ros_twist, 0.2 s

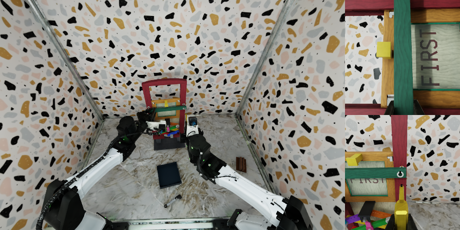R 377 -100 355, 100 9 -3, 9 -100 0, 12. L 460 70 363, 87 -50 1, 1 -1 -100, 19. Camera -43 -27 865, 68 0 -73, -2 -100 -2

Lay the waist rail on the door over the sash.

right_twist: {linear: {x: 0.000, y: 0.000, z: 0.000}, angular: {x: 0.00, y: 0.00, z: 0.00}}
right_gripper: {position: 0.000}
left_twist: {linear: {x: 0.005, y: -0.003, z: -0.001}, angular: {x: 0.00, y: 0.00, z: 0.00}}
left_gripper: {position: 0.005}
